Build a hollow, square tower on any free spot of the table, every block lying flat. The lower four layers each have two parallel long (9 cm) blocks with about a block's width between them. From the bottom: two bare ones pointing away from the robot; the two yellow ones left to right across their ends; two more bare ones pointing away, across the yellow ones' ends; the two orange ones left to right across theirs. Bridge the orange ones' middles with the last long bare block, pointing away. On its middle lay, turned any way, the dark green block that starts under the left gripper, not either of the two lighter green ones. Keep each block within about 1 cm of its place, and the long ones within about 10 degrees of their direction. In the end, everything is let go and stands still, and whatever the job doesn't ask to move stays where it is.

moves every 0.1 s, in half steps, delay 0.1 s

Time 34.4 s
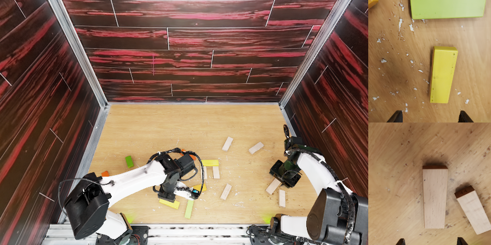C552 R605701328500600500568500427044 L488699313498600498471498404049

L492496492503508495500
L489498488503508497500
L489498490503508497500
L491498490503508495500
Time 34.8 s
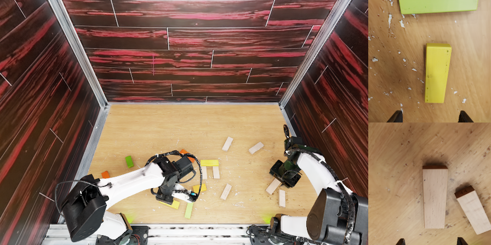C552 R605701328500600500568500427044 L486700312497600498469498405049

L492498492503508495500
L495494495505508495500
L499490498505506495500
L502488499503506495500
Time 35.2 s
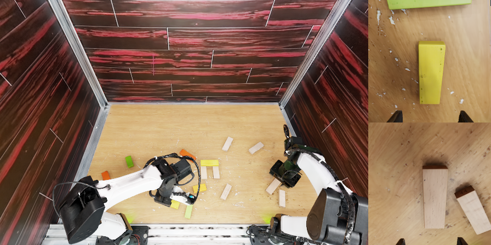C552 R605701328500600500568500427044 L485702310497600499468498405049

L500488500503506495500
L499488498503504495500
L499488498503504495500
L499490498
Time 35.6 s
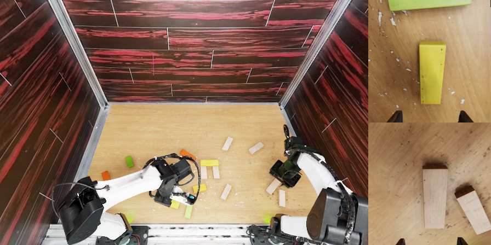C552 R605701328500600500568500427044 L485701311498600500467499406049

L499496498
hold
hold
hold
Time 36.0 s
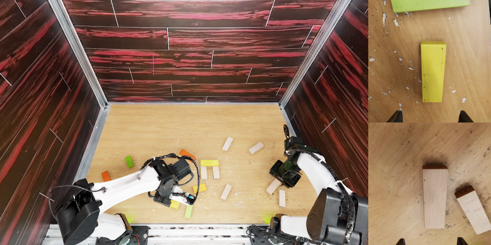C552 R605701328500600500568500427044 L485700311500600501466501406049

hold
L503516495
L505532495
L507552496
L513566501498498499500
